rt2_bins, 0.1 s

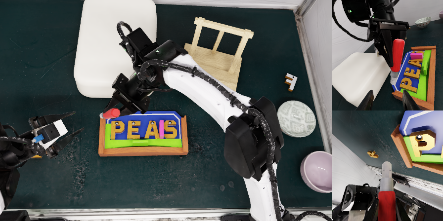R 285 89 150, -35 67 -66, -49 -73 -49, 23. L 250 175 166, 55 -82 -19, -81 -45 -38, 43. Camera -5 5 860, 38 -7 -92, -3 -100 7

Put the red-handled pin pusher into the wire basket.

0 127 128 128 132 125 133 255 131 130 128 128 127 122 136
